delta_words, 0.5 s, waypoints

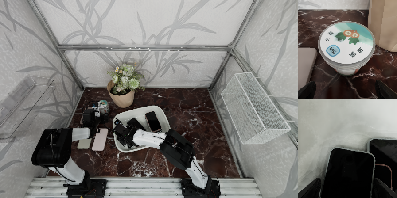R -146 817 358, -23 83 51, 74 -19 64, 76. L -344 791 494, -2 55 84, 100 0 2, 87. Camera 847, 0 78 62, 100 0 0

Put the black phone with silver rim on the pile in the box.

R right 6 up 58 near 3 tipnear 1 cw 1 tipright 1 close 20 L right 0 open 1
